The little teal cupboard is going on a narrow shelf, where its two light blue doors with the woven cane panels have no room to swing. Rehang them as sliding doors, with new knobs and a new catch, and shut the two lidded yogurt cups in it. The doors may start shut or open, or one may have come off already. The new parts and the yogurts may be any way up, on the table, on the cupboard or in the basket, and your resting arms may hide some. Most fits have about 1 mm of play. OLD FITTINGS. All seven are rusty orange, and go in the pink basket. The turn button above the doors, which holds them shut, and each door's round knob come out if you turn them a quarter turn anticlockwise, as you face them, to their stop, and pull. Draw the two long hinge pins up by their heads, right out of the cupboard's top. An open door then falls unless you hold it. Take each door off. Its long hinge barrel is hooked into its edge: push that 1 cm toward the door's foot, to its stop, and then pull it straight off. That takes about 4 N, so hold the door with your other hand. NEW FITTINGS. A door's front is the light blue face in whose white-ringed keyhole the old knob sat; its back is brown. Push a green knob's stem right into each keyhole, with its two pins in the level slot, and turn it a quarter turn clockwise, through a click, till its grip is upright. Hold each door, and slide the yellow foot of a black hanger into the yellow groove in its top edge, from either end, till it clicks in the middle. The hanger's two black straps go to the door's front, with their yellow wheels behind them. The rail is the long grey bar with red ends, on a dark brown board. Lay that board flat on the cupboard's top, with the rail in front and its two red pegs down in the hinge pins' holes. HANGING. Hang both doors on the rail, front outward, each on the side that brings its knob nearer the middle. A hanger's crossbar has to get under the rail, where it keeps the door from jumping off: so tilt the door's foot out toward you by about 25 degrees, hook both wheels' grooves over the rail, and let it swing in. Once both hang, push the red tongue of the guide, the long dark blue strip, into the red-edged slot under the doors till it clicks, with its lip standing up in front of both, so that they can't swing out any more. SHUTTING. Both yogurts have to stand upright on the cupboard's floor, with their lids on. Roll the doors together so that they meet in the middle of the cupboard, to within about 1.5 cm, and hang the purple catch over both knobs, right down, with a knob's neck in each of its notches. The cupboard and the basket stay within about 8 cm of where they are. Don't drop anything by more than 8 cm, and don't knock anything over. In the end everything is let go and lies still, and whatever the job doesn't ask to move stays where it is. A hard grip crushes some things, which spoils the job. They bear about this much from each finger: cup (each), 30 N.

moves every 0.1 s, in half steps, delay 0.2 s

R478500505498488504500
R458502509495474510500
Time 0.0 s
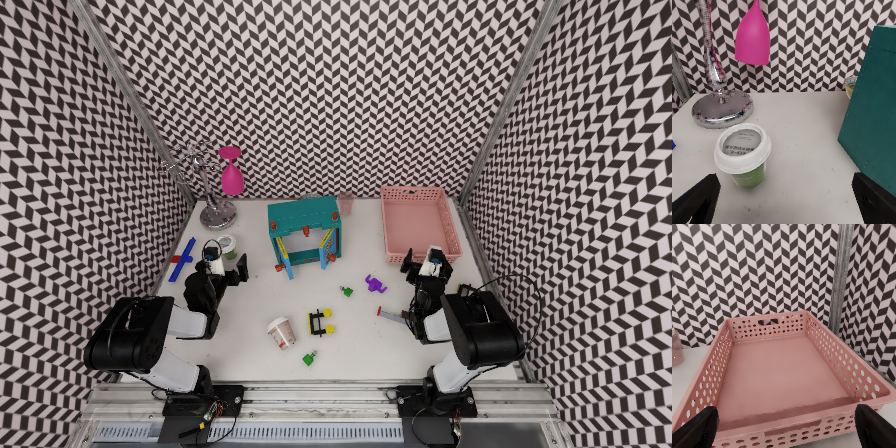C550 R564684375521505598598504479094 L409689376504515599600499496093

R437498512493462514491
R421490515493454519491
R414488516491450521491
R408494515490446522495
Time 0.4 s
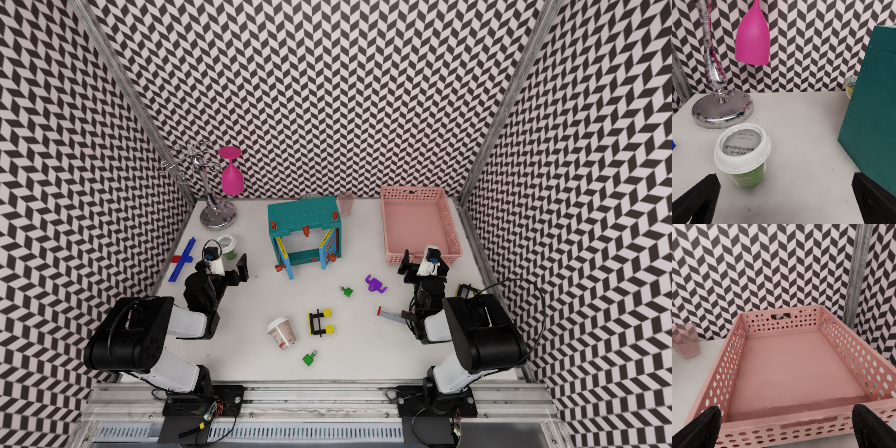C550 R559685375511508599599507488088 L409689376504515599600499496093

R407502511487446522492
R407506508485446523495
R409502504487446524493
R411500500487446524495
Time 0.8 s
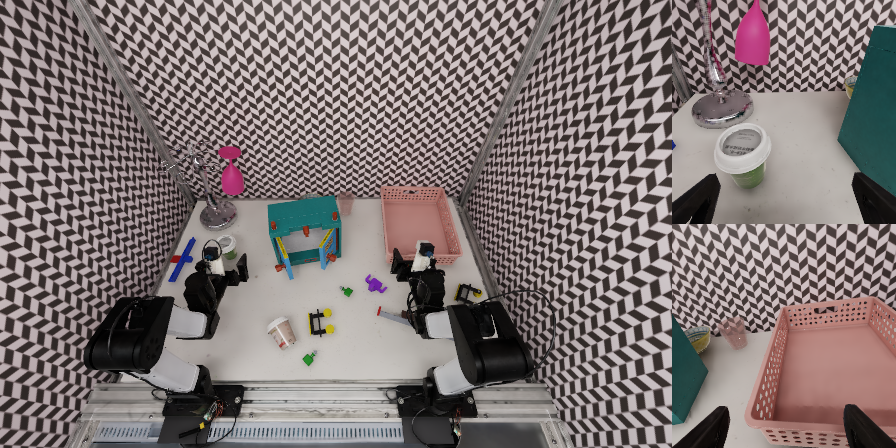C550 R548684377487512598598516511078 L409689376504515599600499496093

R411502497485446523492
R414508495483446523495
R417512492483448523493
R420512489481448524495
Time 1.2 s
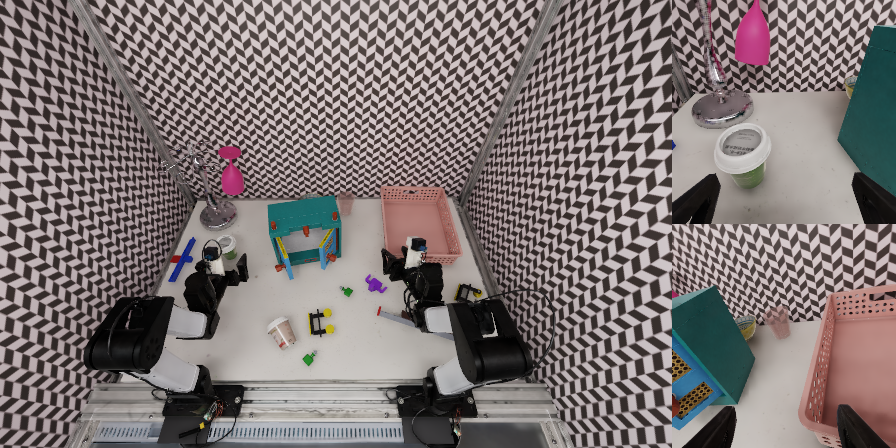C550 R537684378462515591590528533069 L409689376504515599600499496093

R423512487481448524493
R426510484480448523495
R430510483480448523493
R433512481480448523495
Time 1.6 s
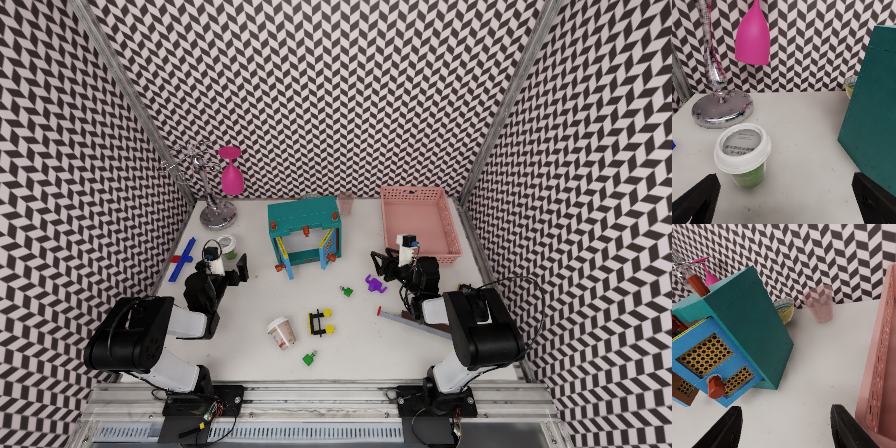C550 R526686377441517579577541549060 L409689376504515599600499496093

R438514480477448522493
R445514479478450521495
R459504483485462516500
R466506482486466515495
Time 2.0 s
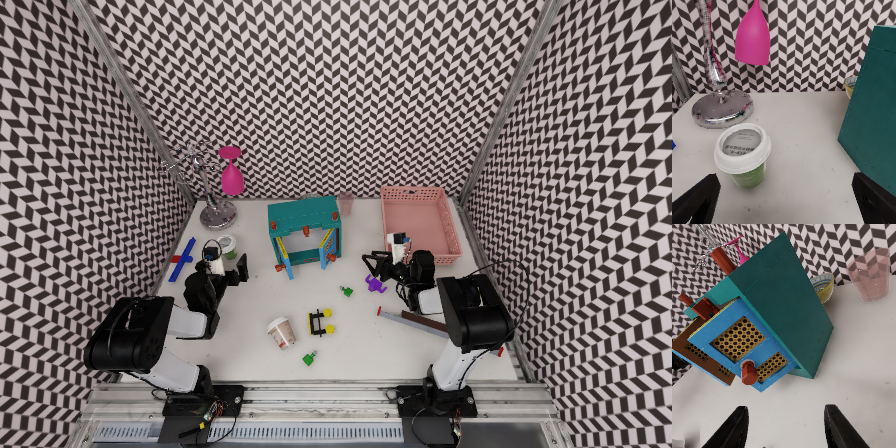C550 R518689376423517561559554560052 L409689376504515599600499496093

R470506483485468513495
R474508488486470512500
R478506490488474510500
R482508492489478509500
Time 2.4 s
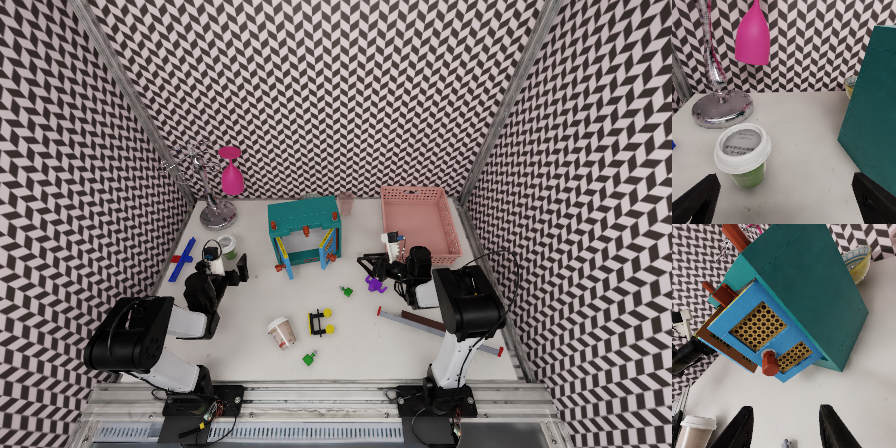C550 R513690374413515547545562564046 L409689376504515599600499496093

R482510494488478508500
R482512497488478508500
R486510499491480508500
R489508496491486505500
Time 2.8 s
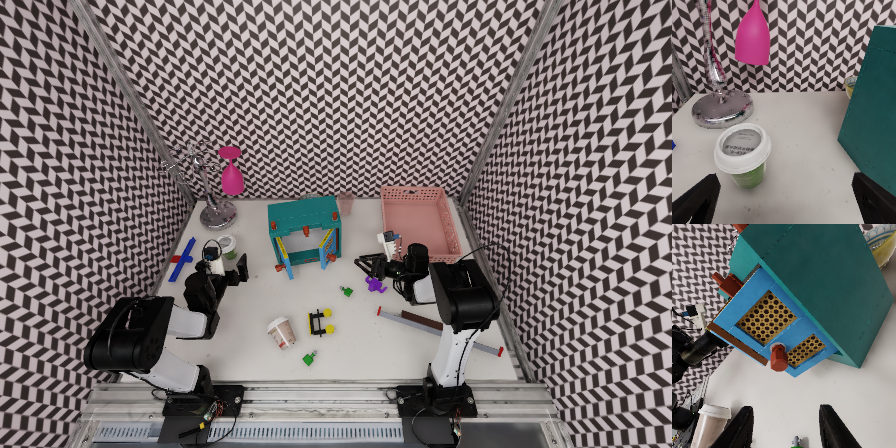C550 R510692373408513537536567565046 L409689376504515599600499496093

R493506495493490504500
R495500497497494503500
hold
hold
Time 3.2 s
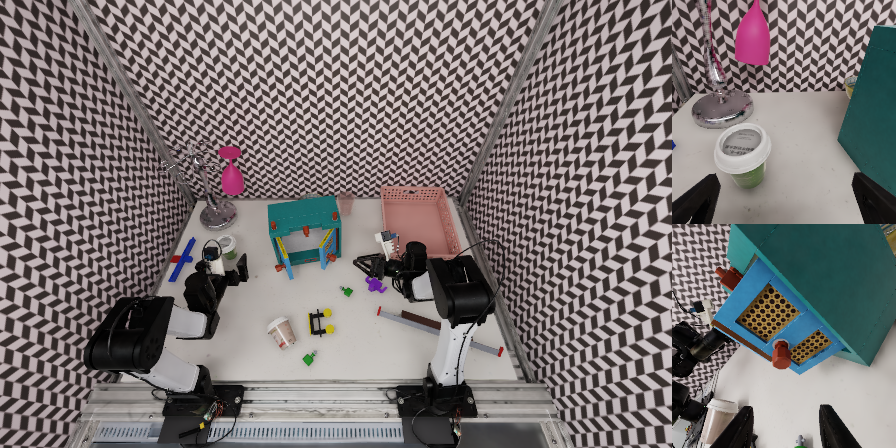C550 R509693373406513532531570564046 L409689376504515599600499496093

hold
hold
hold
hold
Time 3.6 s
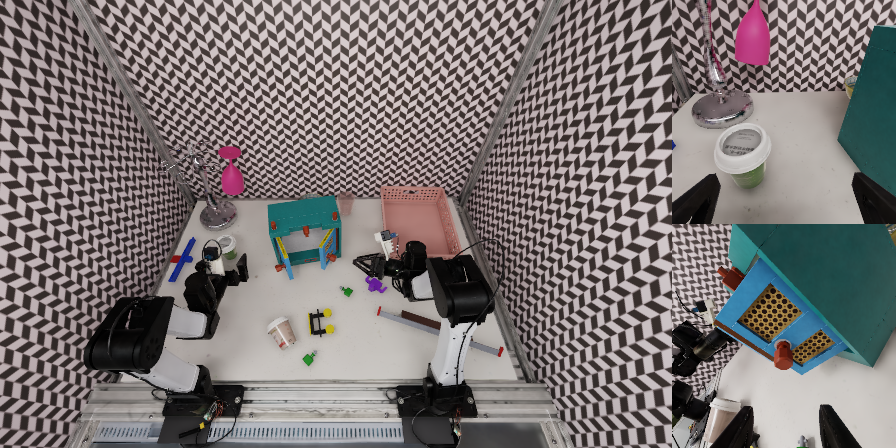C550 R509693373406512530530571564046 L409689376504515599600499496093

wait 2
R487500506501502502500
R474500512503504500500
R458502515504506502500
R447500519506510500500
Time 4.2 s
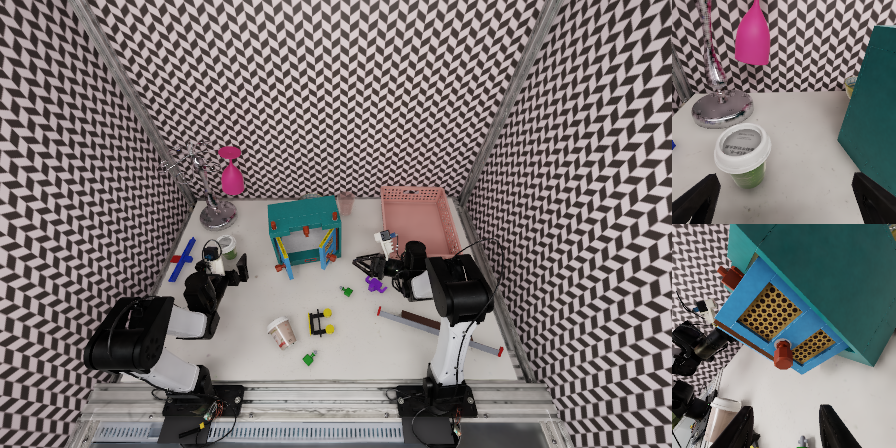C550 R508693373405512530529571564046 L409689376504515599600499496093

R446502520507512502500
R452500520507514502500
R466498521506512500500
R473496521504512502500
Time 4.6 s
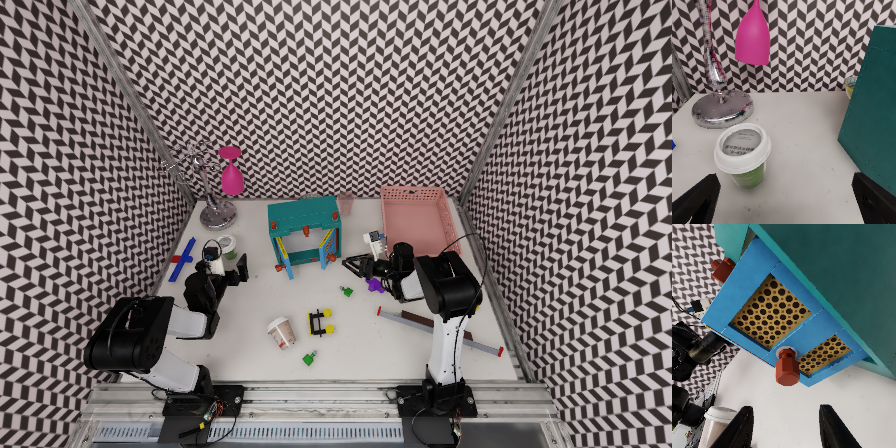C550 R499695373405511530529571564046 L409689376504515599600499496093

R478494521506510500500
R477500517503508500500
R482502513503506500500
R483500511
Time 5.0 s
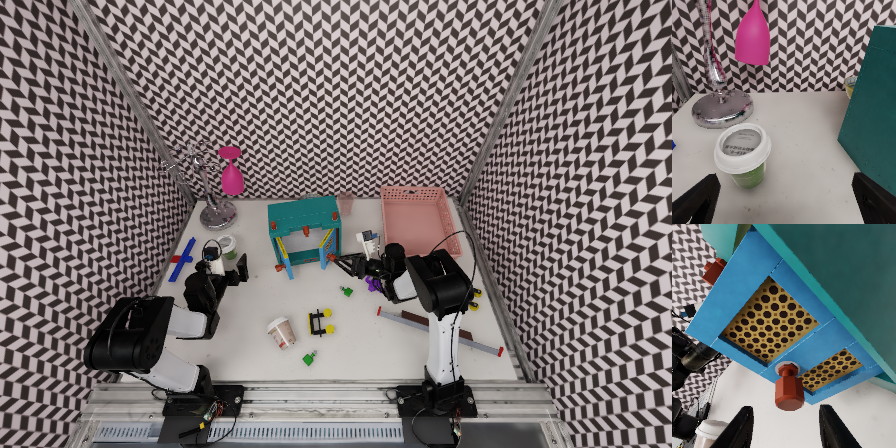C550 R494695375406511532530570564046 L409689376504515599600499496093

R483498511
R483496511
R481496511
R488498510
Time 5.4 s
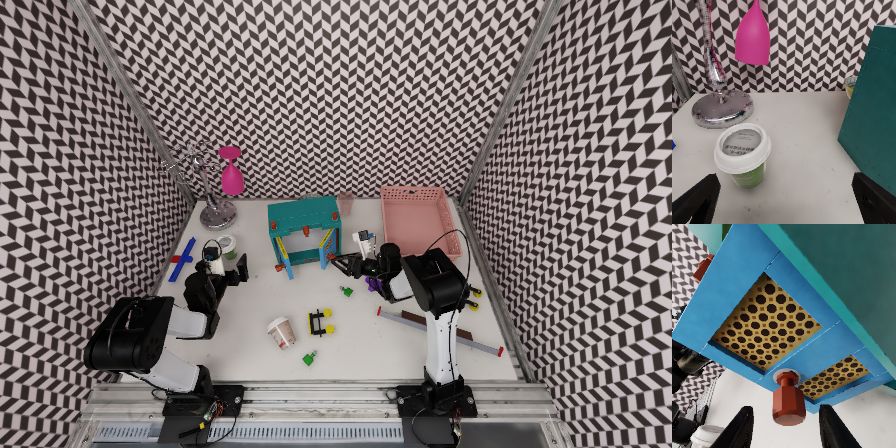C550 R491696376406511532530571564046 L409689376504515599600499496093

R494500508
R498500507
R500500506
R500498506
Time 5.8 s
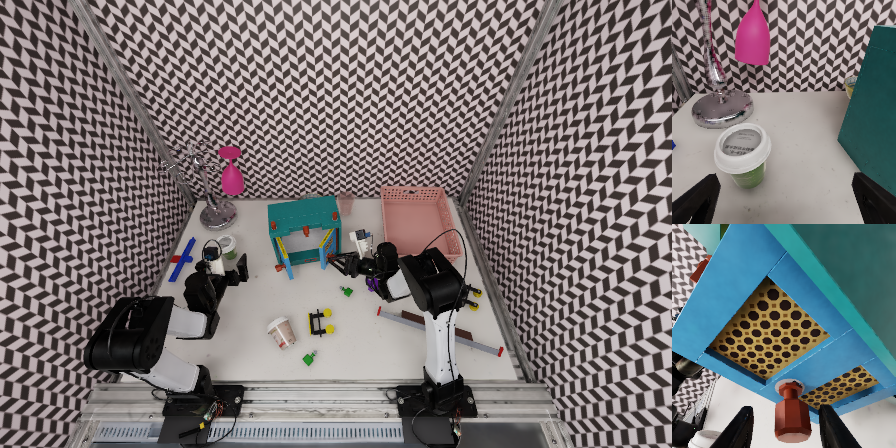C550 R489696376406510532530570565046 L409689376504515599600499496093

R500498506503502500492
R498498504503502500492
R498498501503502500484
R500498500500500500484
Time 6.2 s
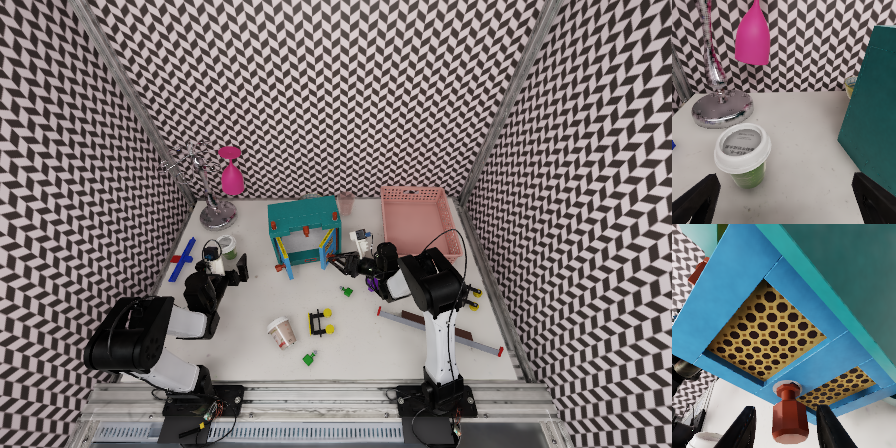C550 R490696377406510533531570564040 L409689376504515599600499496093

R500498500500500500484
R502500499500500500484
R502500499500500500486
R502500499500500500487
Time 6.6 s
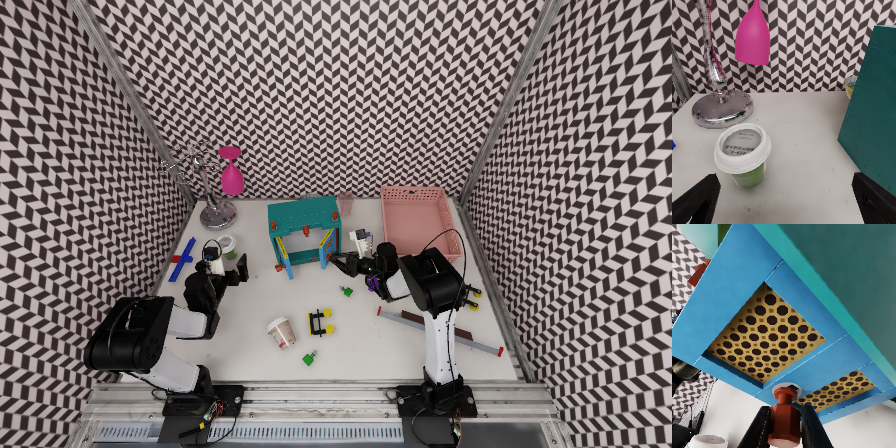C550 R489695377406510534531570565022 L409689376504515599600499496093

R502500499500500500492
R500500500500500500492
R500500500500500500492
hold
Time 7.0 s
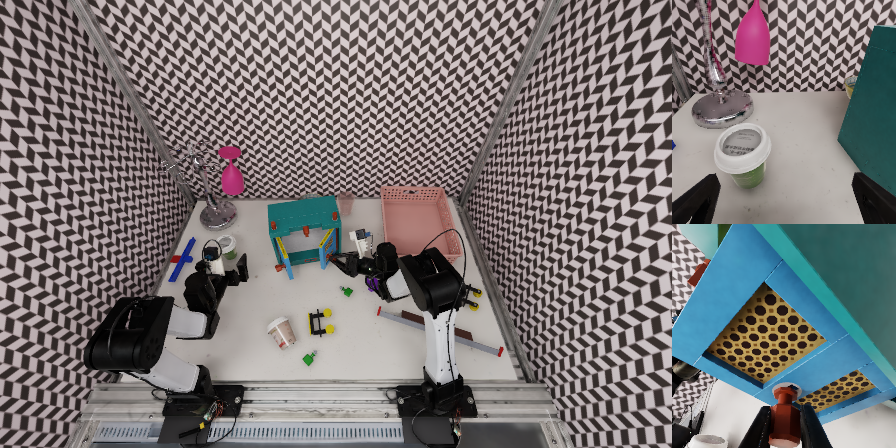C550 R489695377406510534531570565021 L409689376504515599600499496093

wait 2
R500500500515500493490
R500502500531500484490
R500502500549502474490
R499502498562502468490
R502500499570504461490
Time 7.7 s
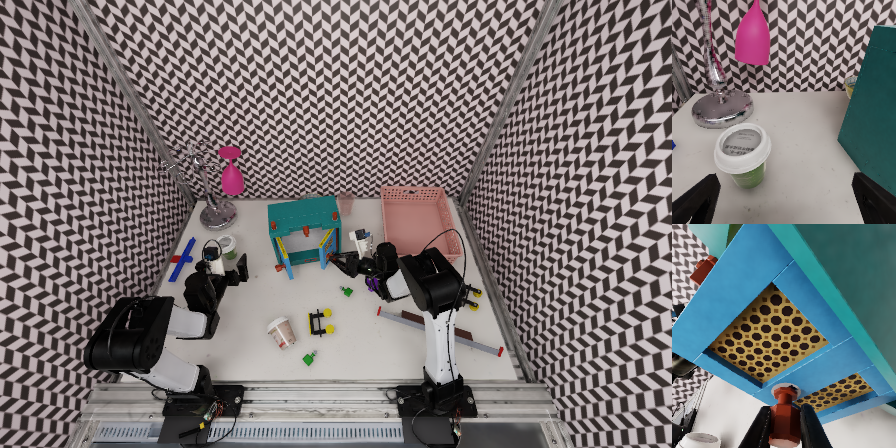C550 R489696378407510534533563570021 L409689376504515599600499496093

R504500499576504459490
R506498498579506457490
R504496499581504457490
R504496499583504455490
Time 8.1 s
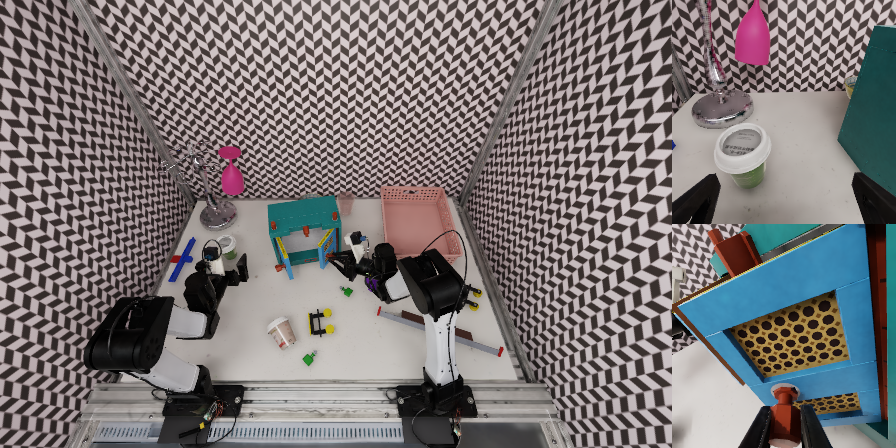C550 R489696378409513539541532585021 L409689376504515599600499496093

R504496499583504455490
R504496499584504454490
R506496498586506456490
R504494499586506456490
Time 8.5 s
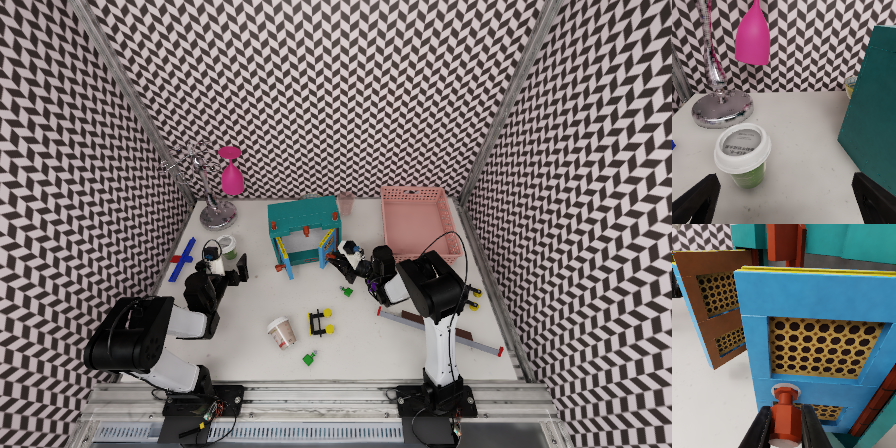C550 R489696378412514546544489589021 L409689376504515599600499496093

R504492499586506456490
R504494499577504461490
R504494499569504464490
R503496500550502476490
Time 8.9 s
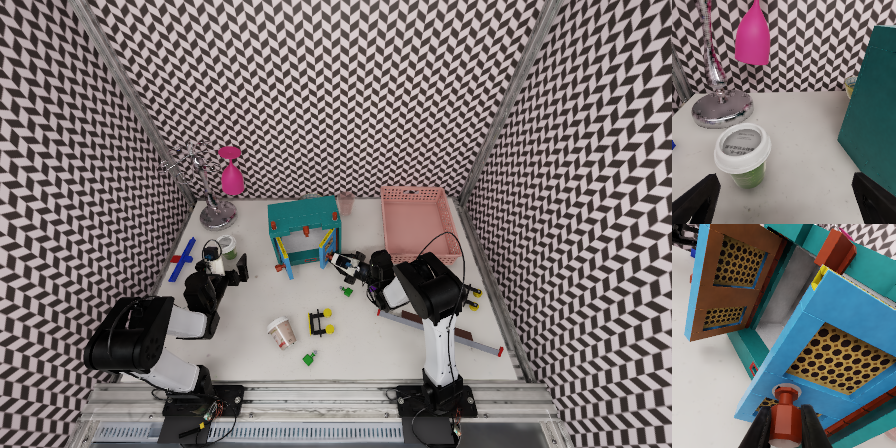C550 R489696378416513553539447575021 L409689376504515599600499496093

R502498499531502484490
R502498499518500493490
R502498496510500497490
R506498495506500498490
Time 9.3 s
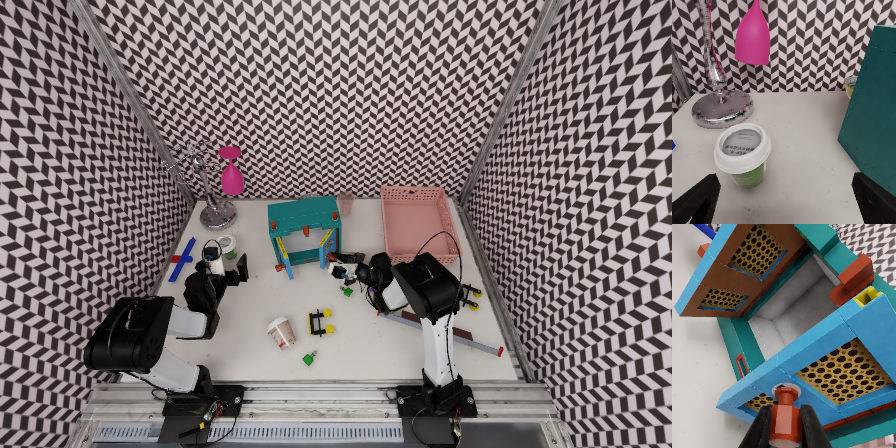C550 R489696378417510556532427561021 L409689376504515599600499496093

R512498492
R513498491
R516496491
R518494490
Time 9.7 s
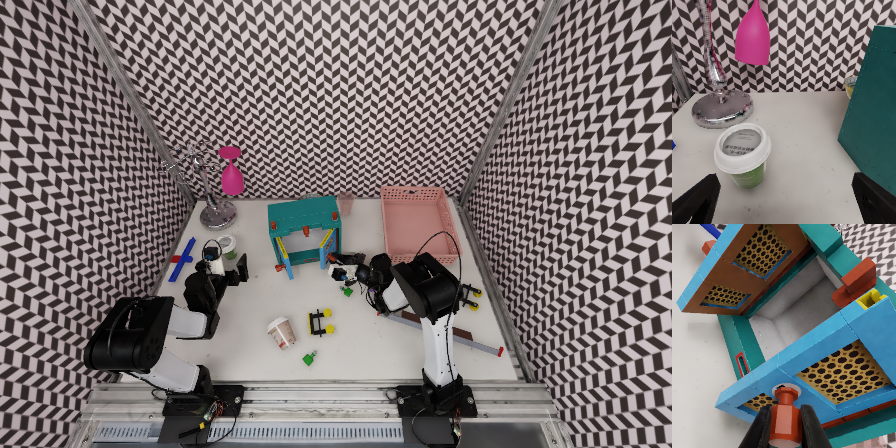C550 R490696377418510556531425559021 L409689376504515599600499496093

R519494489
R521494487
R521494485
R524496482
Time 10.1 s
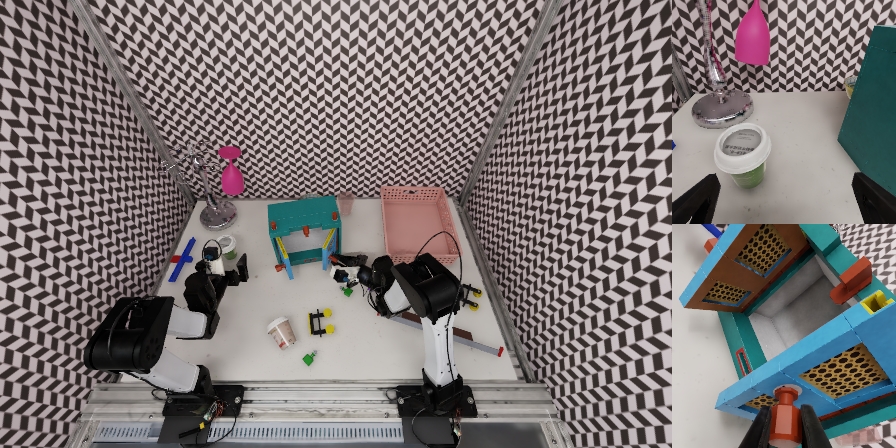C550 R491696376418509557531424557021 L409689376504515599600499496093

R528496481
R521498482
R510496484
R501496486497494500490
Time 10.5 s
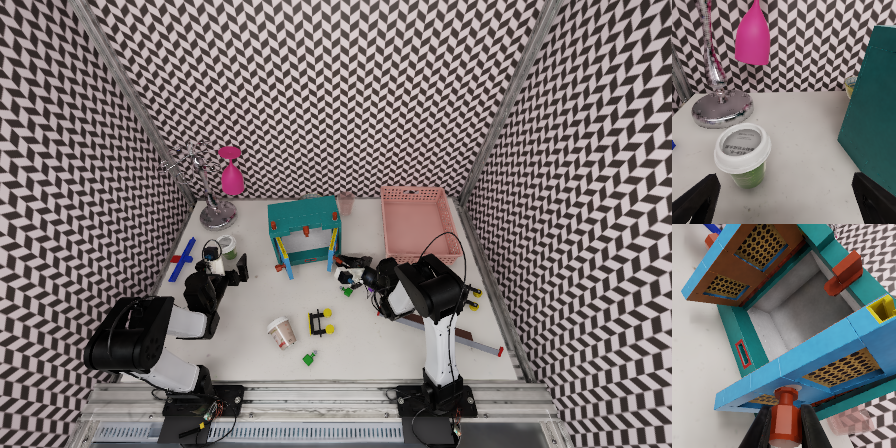C550 R495696376419509558532424557021 L409689376504515599600499496093

R498496486497494500490
R500496487497494500490
R500496487497494500490
R500498487497494500490
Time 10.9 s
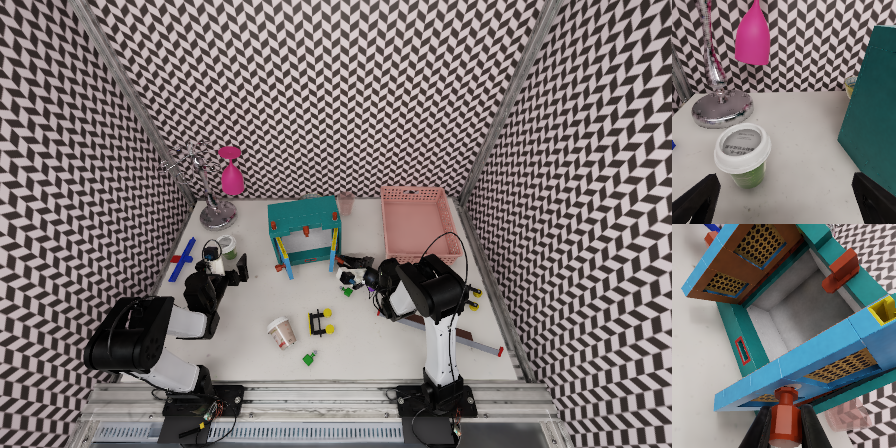C550 R496696375419509558533424556021 L409689376504515599600499496093

R497498487500494500490
R495498488500494500490
R494498492500494500490
R494498492500494500490
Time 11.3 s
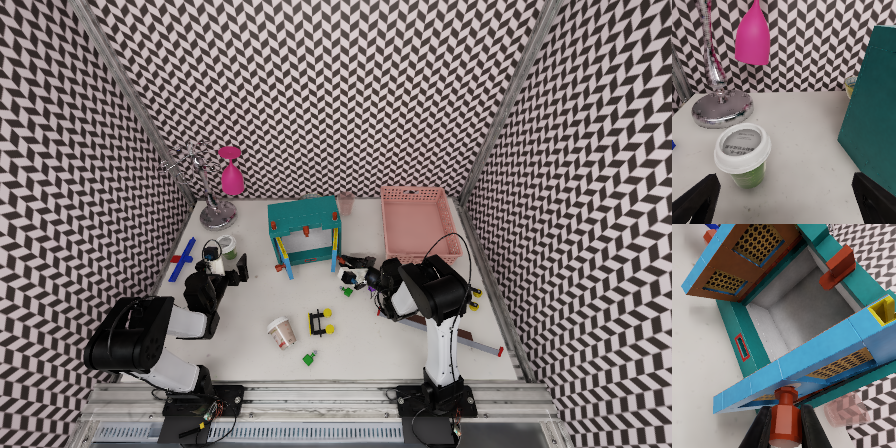C550 R498696375420510559533425557021 L409689376504515599600499496093

R494498492501494502490
R494498492501494502490
R494498492
R494498492
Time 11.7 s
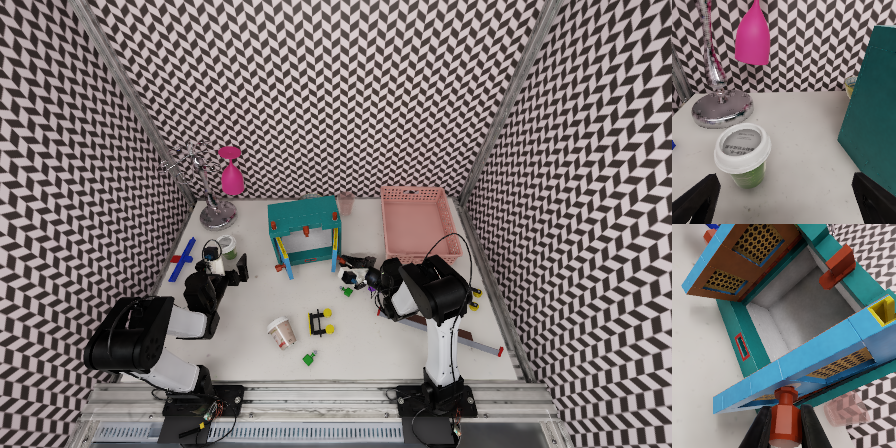C550 R498696375420510559533425557021 L409689376504515599600499496093

R494498492
R494500492
R494500492
R494500492
R510492505486502499490
R528484518473510496490
R550460531463520497490
R567440545462530498490
R581424557466538500490
R587408568473542502490
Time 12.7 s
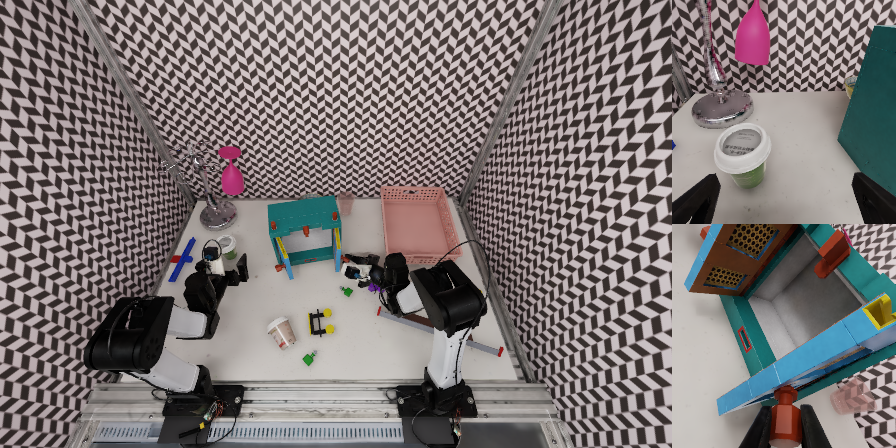C550 R502695375422520559532432566021 L409689376504515599600499496093

R594402573481546503490
R583406569497542503490
R592424571492546499490
R571492550478540495490
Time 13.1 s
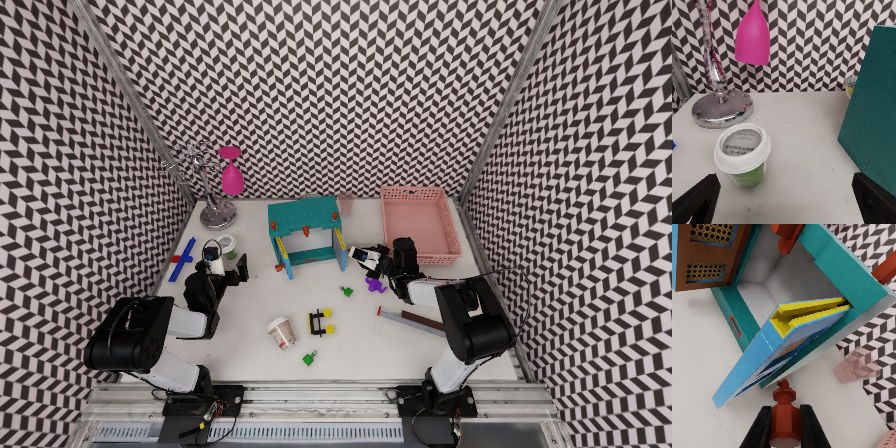C550 R510685380427530562539444573020 L409689376504515599600499496093

R586520555465546493490
R606516562464554491490
R620510576464560491490
R627516581462562490490
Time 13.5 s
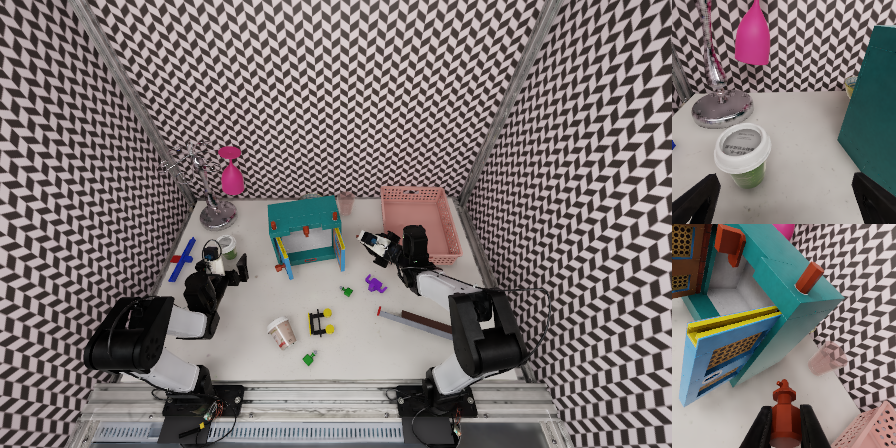C550 R516678384432532566546449572020 L409689376504515599600499496093

R603526562467554489490
R600548562464552489490
R604562563461554488490
R601554563466550487490
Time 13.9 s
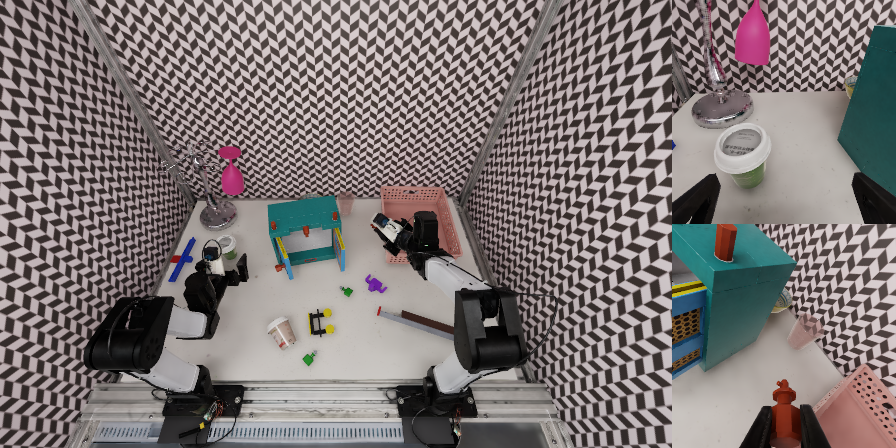C550 R526675392442540571557457570020 L409689376504515599600499496093

R604554569467552486490
R602554570467552486490
R599554570470550486490
R601562572469550485490
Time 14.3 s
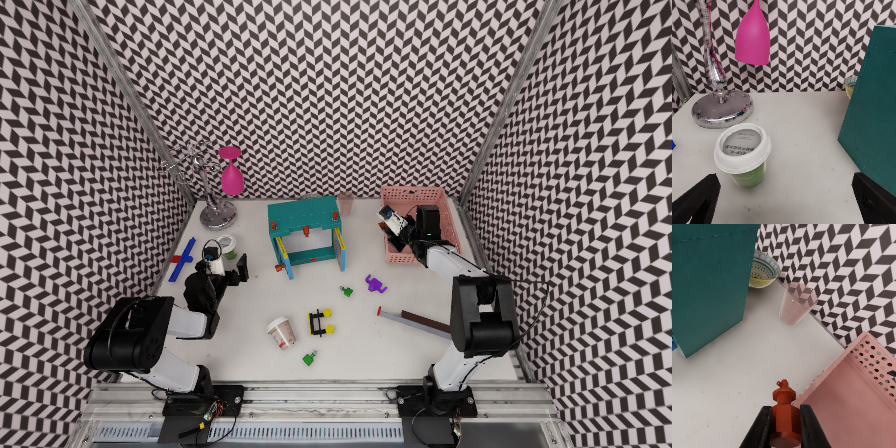C550 R534681399451550571565466568020 L409689376504515599600499496093

R601566575469550485490
R598566577469550485490
R594568580471548485490
R592570577473546484490
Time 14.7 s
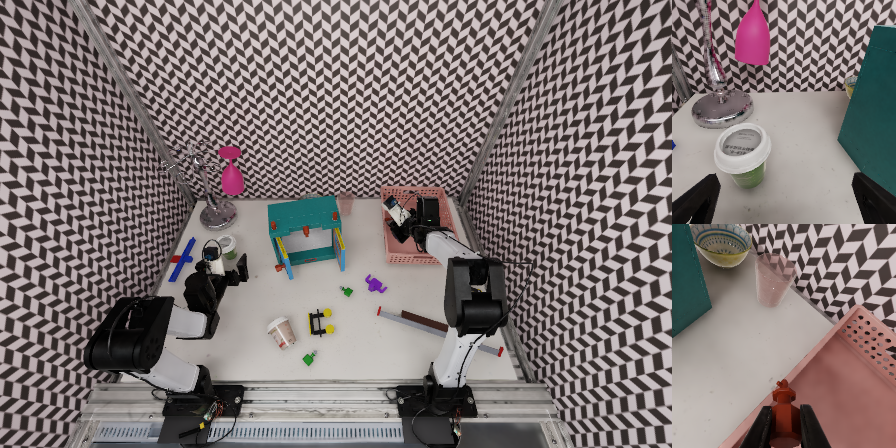C550 R540687410459558570572473564020 L409689376504515599600499496093

R586566573477542483490
R578574554483536483490
R570578535489532483490
R564578522491528484490
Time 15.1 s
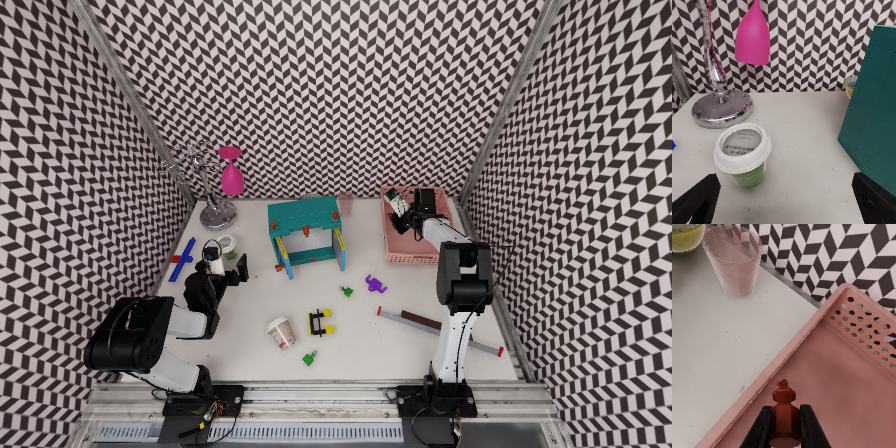C550 R544694421466564568578479559020 L409689376504515599600499496093

R561560522496526483490
R561556516496526483490
R560556512493526482490
R560560509491526484490
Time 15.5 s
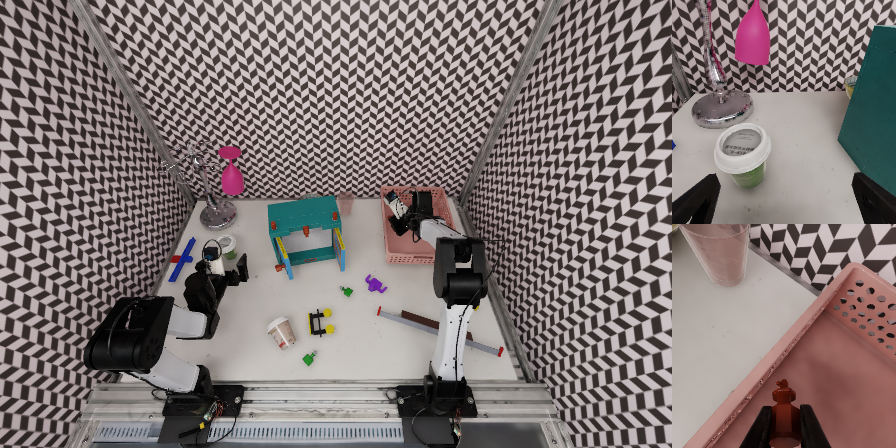C550 R545700423467566568579480558020 L409689376504515599600499496093

R559562507491526484490
R559562505491526484490
R559560505491524484490
R559556507491524484490
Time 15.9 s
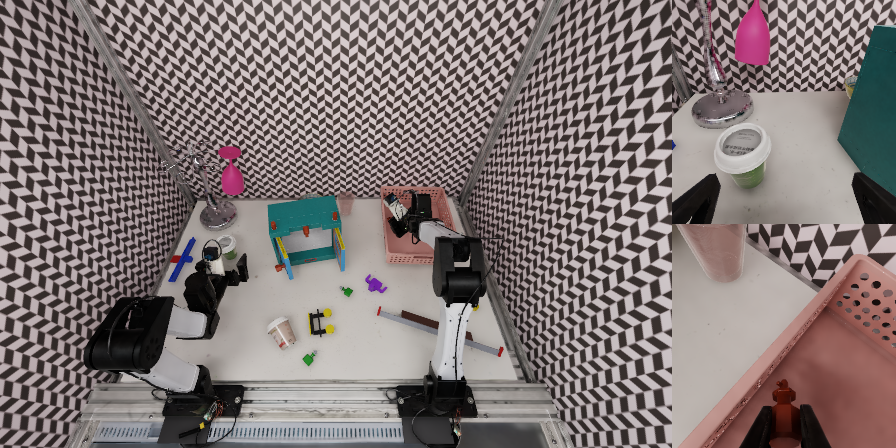C550 R545703424467566568579480558020 L409689376504515599600499496093

R559554507491524484490
R558550506491524484490
R559546505491524484490
R559542505491524484490
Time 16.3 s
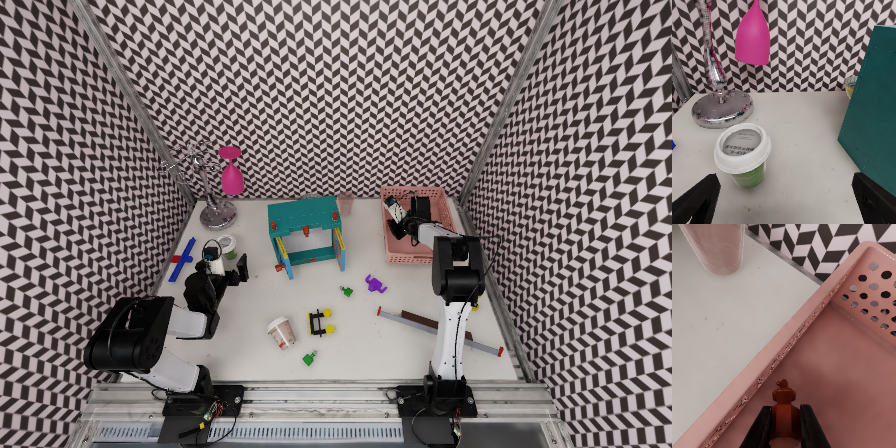C550 R545706424467566568579480558020 L409689376504515599600499496093

R558540506491524484490
R559542505491524484521
R559542505491524484521
R556536504491524484515
